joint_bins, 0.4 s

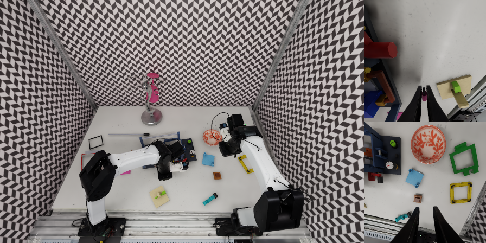R joints 6 80 72 -67 -3 -8, 288 -266 166, 25 8 -96, 25 -97 -1, 28. L joints -52 111 80 -60 -1 27, 219 31 42, -2 2 -100, -98 -19 1, 9. Camera -107 -60 880, 63 0 -77, 0 -100 -1

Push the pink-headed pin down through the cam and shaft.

128 128 128 128 128 128 76 128 130 124 133 128 128 0
